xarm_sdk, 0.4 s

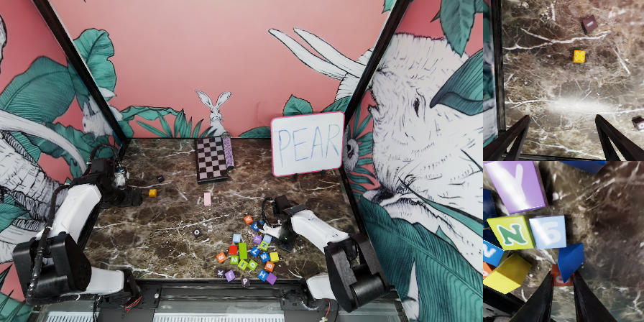R 180 -235 19, -1 0 -100, 89 -45 0, 28. L 296 366 127, 28 3 -96, 11 -99 0, 93. Camera -111 -73 895, 62 1 -78, 1 -100 0
right.set_servo_cartesian([179.9, -235.1, 18.6, -179.7, 0.2, 63.2])
right.set_gripper_position(259)
left.set_servo_cartesian([295.6, 366.4, 126.8, 179.7, -16.5, 6.5])
left.set_gripper_position(850)

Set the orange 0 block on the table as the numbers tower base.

right.set_servo_cartesian([174.4, -238.1, 40.3, -178.6, 1.9, 62.7])
right.set_gripper_position(188)
left.set_servo_cartesian([295.6, 366.4, 126.8, 179.7, -16.4, 6.5])
